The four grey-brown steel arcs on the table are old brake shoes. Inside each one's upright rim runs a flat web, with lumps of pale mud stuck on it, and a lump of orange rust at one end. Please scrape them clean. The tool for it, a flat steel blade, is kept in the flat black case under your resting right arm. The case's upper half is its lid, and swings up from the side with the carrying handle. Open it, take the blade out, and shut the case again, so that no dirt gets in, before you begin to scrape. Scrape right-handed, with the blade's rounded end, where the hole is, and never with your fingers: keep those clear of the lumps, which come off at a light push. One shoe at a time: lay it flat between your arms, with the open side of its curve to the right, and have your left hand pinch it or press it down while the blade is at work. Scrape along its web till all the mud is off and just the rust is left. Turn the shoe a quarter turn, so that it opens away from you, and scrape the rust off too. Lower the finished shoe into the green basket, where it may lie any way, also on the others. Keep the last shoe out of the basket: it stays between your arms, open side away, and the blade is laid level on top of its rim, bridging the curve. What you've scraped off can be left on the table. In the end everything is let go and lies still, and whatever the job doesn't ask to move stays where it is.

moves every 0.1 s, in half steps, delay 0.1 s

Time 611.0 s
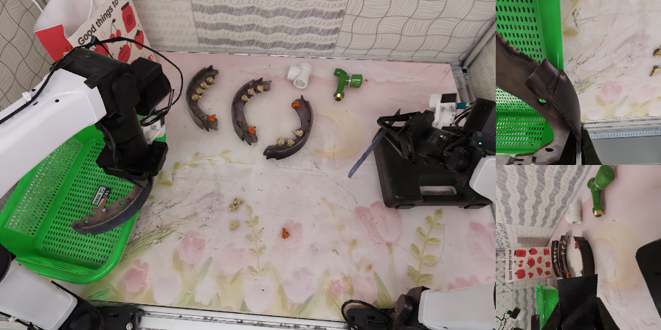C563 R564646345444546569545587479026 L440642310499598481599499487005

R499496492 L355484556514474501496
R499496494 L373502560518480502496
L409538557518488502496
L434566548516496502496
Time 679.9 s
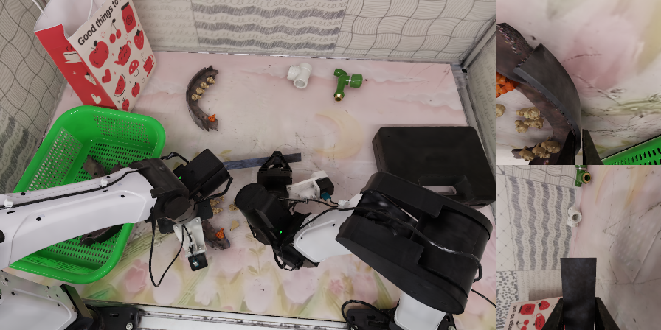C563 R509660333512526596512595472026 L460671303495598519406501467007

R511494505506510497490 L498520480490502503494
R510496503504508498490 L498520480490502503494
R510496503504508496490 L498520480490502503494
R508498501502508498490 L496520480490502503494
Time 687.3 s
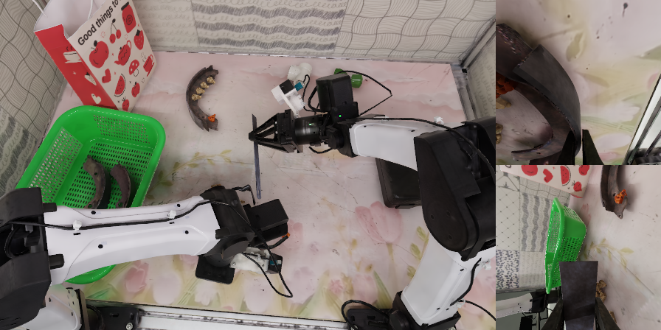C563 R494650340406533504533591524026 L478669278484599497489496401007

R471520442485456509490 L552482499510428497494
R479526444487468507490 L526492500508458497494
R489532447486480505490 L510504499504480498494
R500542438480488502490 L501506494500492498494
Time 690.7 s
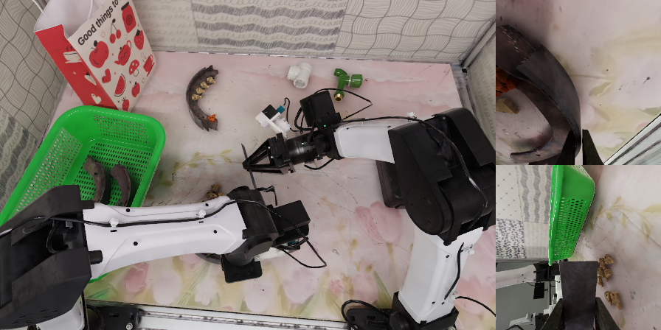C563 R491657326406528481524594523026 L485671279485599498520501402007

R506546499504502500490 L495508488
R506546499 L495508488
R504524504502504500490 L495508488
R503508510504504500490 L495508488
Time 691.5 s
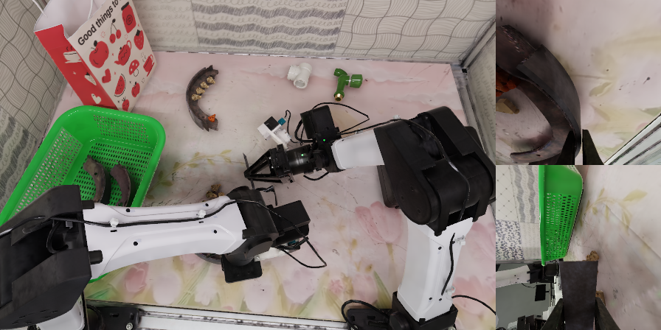C563 R492665324405527483523595520026 L485671279485599498520501402007

R468498501508510497490 L495508488
R466496505508508495490 L495508488
R463494513508508495490 L495508488
R457494516508508495490 L495508488
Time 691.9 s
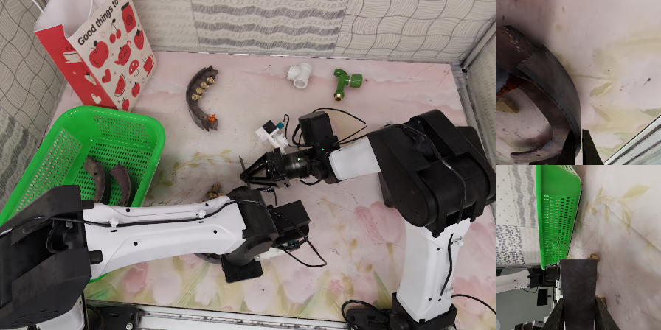C563 R489666323405526486524596518026 L485671279485599499521502402007

R464480527508512495490 L495508488
R478468540504518496490 L495508488
R489454551508520497490 L495508488
R491438555512520501490 L495508488
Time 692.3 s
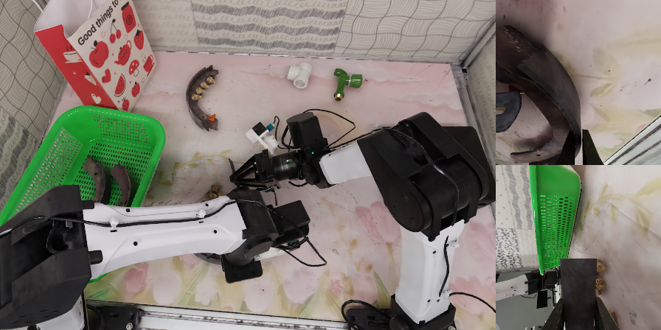C563 R484666322405529486526595516026 L485671279485599499521502402007

R493438549516516504490 L495508488
R494442541518512504490 L495508488
R495452535516508504490 L495508488
R497458530514506503490 L495508488
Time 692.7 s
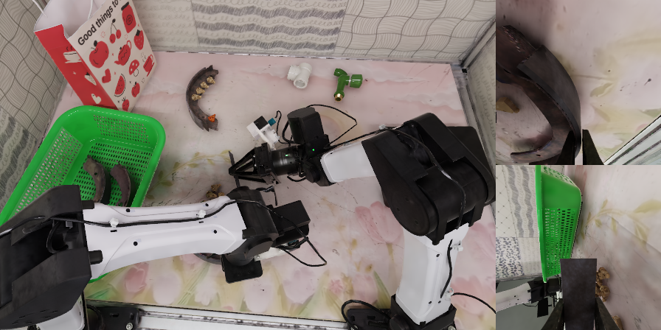C563 R484664326405530491528595514026 L485671279485599499521502402007

R497458530514506505490 L495508488
R497460528514506503490 L495508488
R498466522512506503490 L495508488
R499476516510504503490 L495508488
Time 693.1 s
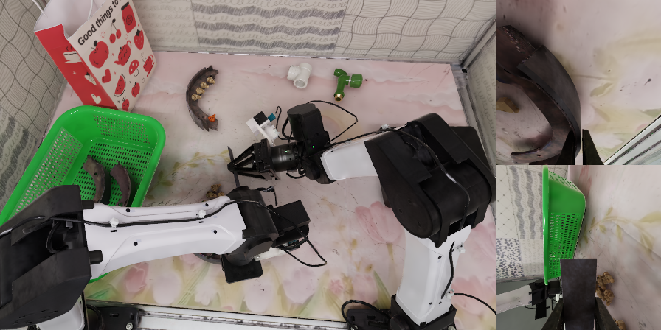C563 R483661328405529494528595517026 L485671279485599499521502402007

R501490508 L495508488
R500500504 L495508488
L495508488
L495508488
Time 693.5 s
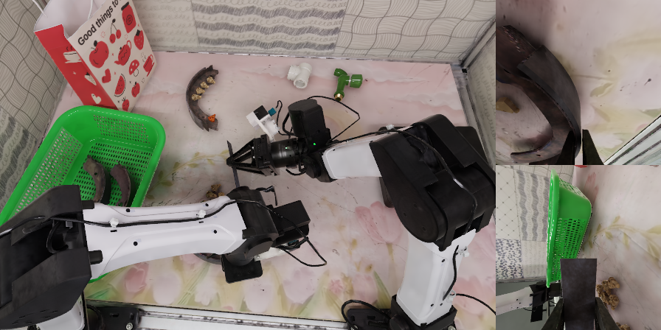C563 R483658329404528496527594520026 L485671279485599499521502402007

L495508488
L495508488
R500504500 L495508488
R520496516496498496490 L491508487
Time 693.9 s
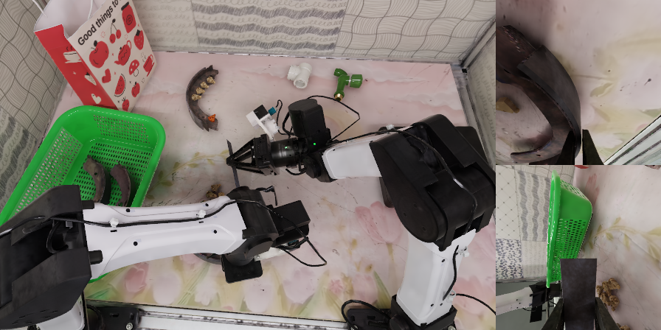C563 R482658329404528496527594520026 L485671279485599499521502402007

R539488531491496495490 L489506485494500505494
R561476551493508495490 L482492484495500507494
R573476551495518494490 L476476480493500511494
R591484528493532493490 L470442479493498513494
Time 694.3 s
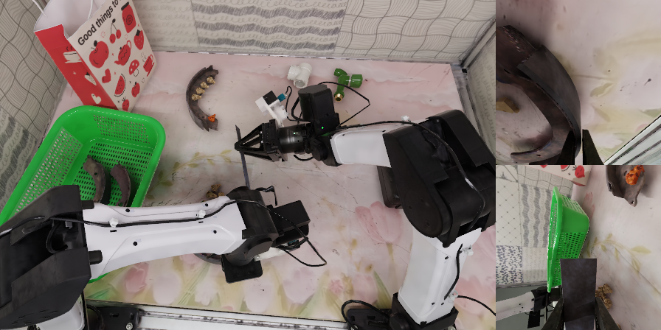C563 R489655338404530501529594519026 L485671279485599499521502402007

R602484515495544492490 L466410477491496515494
R615490503493552489490 L470378481493480515494
R617494505493556489490 L481354494501464512494
R617494509493556489490 L499346510507442507494
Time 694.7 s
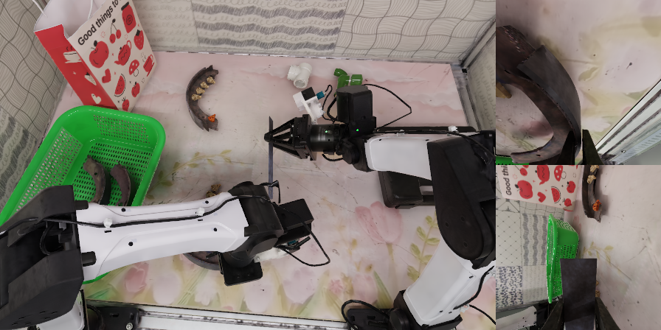C563 R506652341408534522537593510026 L484664276482598492525497403007

R617500509493556489490 L506344518507426505494
R617502509493556489490 L491360529508422499494
R619502507493556489490 L473382537507422493494
R619502505491558487490 L420412544504432500494
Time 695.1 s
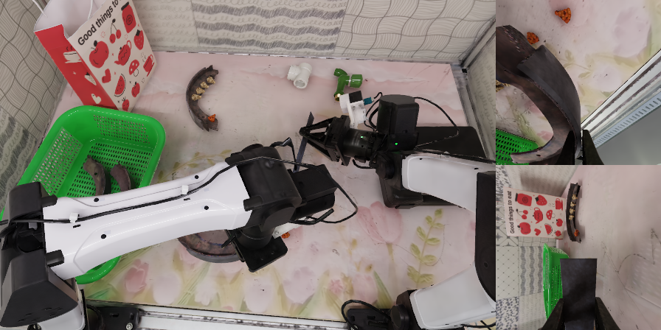C563 R523650342419538544542591498026 L492647279491599491549497413007

R621504503491558487490 L382418549504442502494
R619506501489556489490 L342424553504452502494
R616510497489554491490 L316430551505460506494
R582514494489538493490 L303442546503464508494
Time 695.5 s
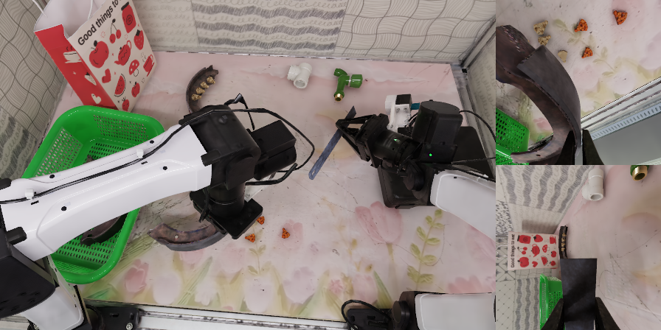C563 R544646345440542568545588485026 L479642290495599488577496436007

R549516491492522497490 L303454542503468508494
R517518490492510499490 L309462542503470508494
R505520487492504501490 L313464540501472508494
R501520488492502501490 L323470545505472508494
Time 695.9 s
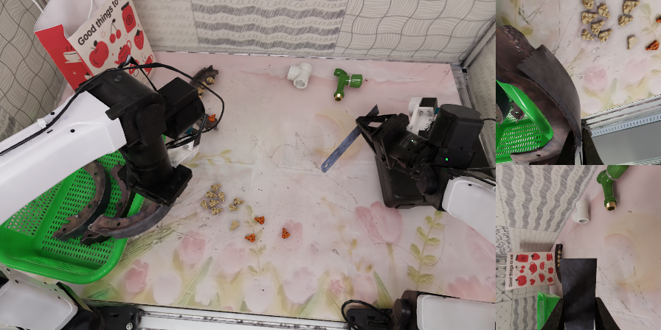C563 R552645345450543575544587479026 L451640301497599485590496457007

R501518488492502501490 L334478546509474505494
R501518488492500501490 L359504537511478505494
R501516488492500501490 L385526535514484505494
R499514490 L420552524513490505494
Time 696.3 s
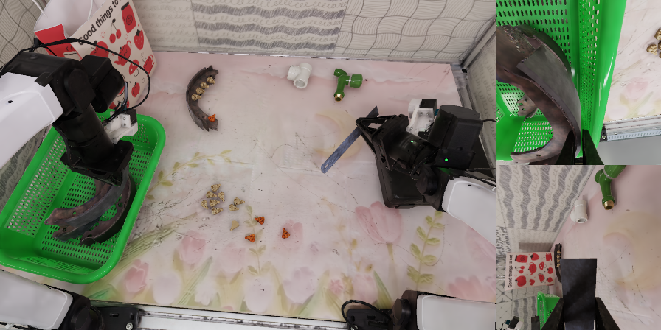C563 R553646345450544575544587477026 L426644311500599484598497478007

R499510492 L445566517513494505494
R500506496 L467564509509498505494
L476560504507500505494
L482542496503502506494
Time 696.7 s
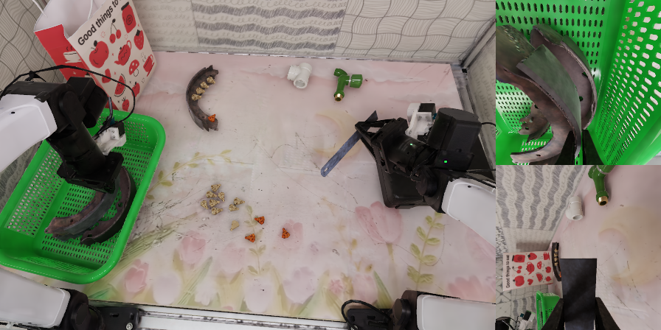C563 R552647343450546573543587475026 L419656312501599485598497483007

L483530486499502506494
L483506488499500508494
L483494490499500508494
L483494490499500508494
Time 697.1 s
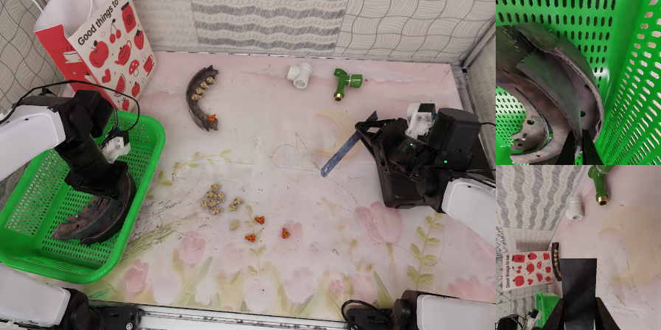C563 R552647343450546573543587475026 L419664311501599485598497482007

L483494490499500508494
L483494490499500508494
L483494492499500508494
L483494492499500506494
L485494491499500506494
L485494491499500506494
L485494485497500506514
L484492479493500507514
L485466471489500507512
L497442470486500501500
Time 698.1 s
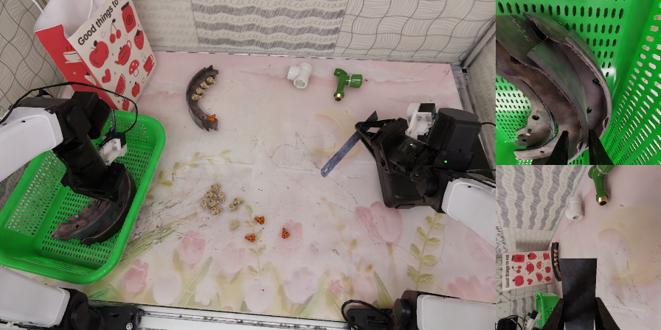C563 R553647343450546573544586475026 L417663310498599484599499483019

L504406484494492501500
L513378505508484497500
L543384534539460488500
L567402546560440480500
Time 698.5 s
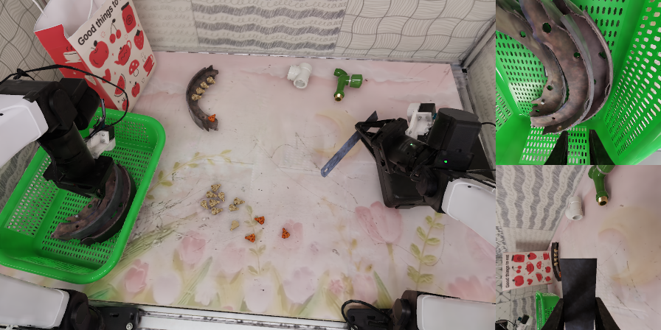C563 R553647343450546573544586475026 L415653308494598482599503484020

L587430554564430476500
L605450569561430470500
L606474601536442473500
L600486627514452477500
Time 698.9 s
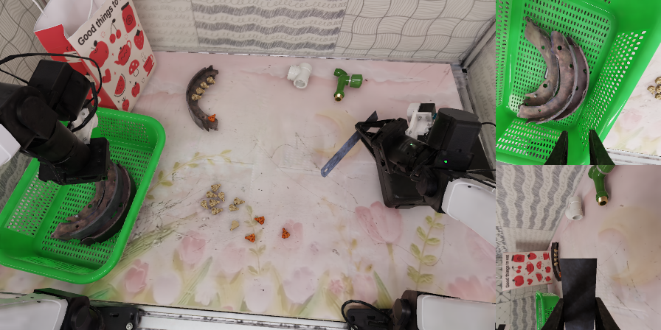C563 R553647343450546573544586475026 L421638311497599510599501512020

L597486656500458480500
L597486662496460480500
L597486656494464482500
L598486650494466480500
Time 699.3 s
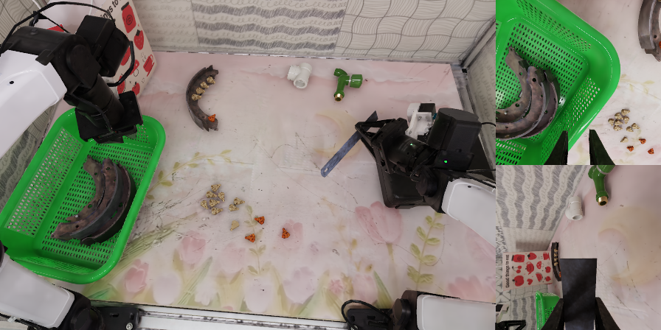C563 R553647343450546573544586475026 L432637332499599513594497533020

L598508642500476480500
L594534630504482480500
L590572600504492482506
L586596584506500481506
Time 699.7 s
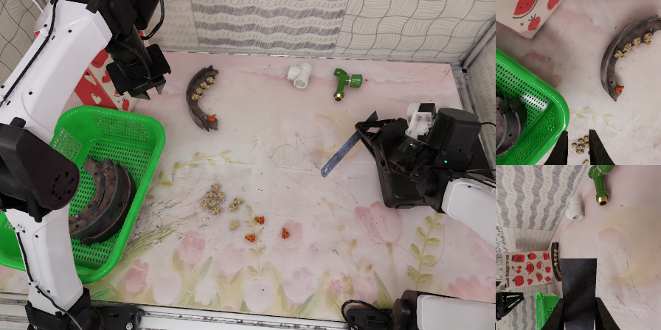C563 R553647343450546573544586475026 L443636360500599517588492548021

L580612561501504484505
L575616555499504486500
L566588542499504486500
L559556529501504484500
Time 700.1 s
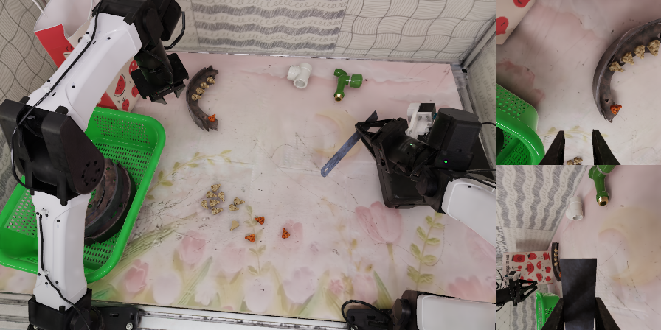C563 R553647343450546573544587475026 L447649366499599514587494548027

L554518523506504483500
L552502521508502483500
L550502519506502483500
L550502517506502483500
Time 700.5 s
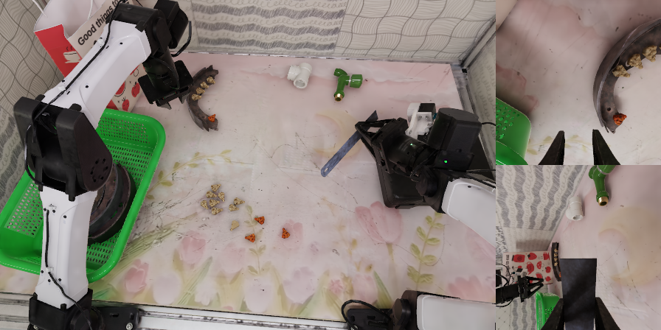C563 R553647343450546573544587475026 L448656368499599512587495548027

L543506514505504486500
L531514507501502490500
L516514504497502494500
L504510502
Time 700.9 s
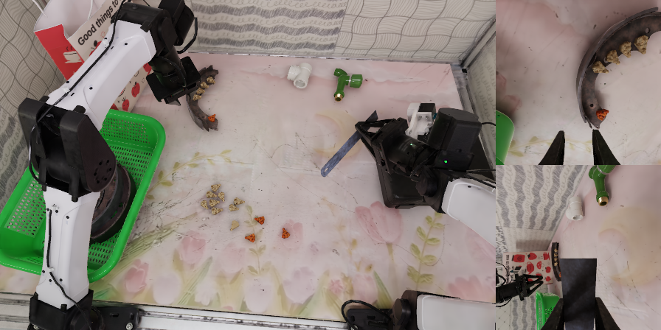C563 R553647343450546573544587475026 L454655370505599515588488547027

hold
L496498496
L494496497
L494496497
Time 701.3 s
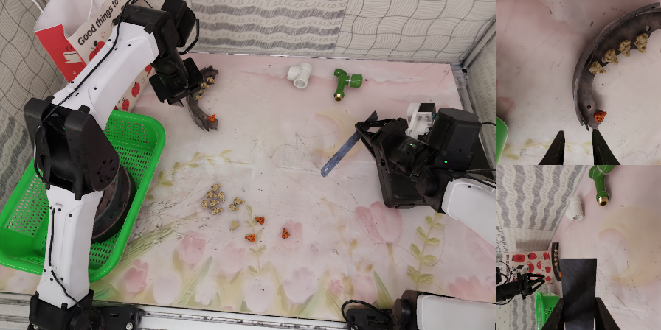C563 R553647343450546573544587475026 L455657370506599515587487547027

L494496497
L494496499
L496496498
L496496500
L498496500
L498496502
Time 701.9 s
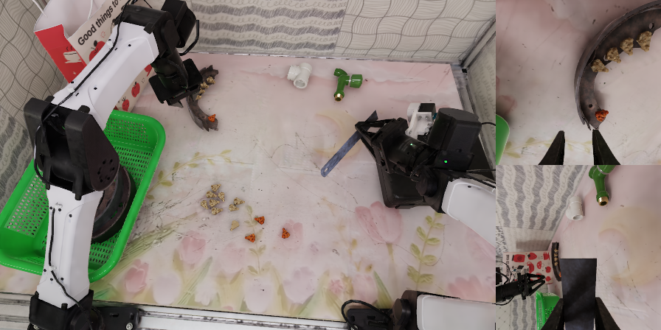C563 R553647343450546573544587475026 L455657370506599514588488547027

L500496502
L498496502
L498496502
L498496502
hold
L497520514503498512500
L494538525504496522500
L492550527502494524500
L499570514496496520500
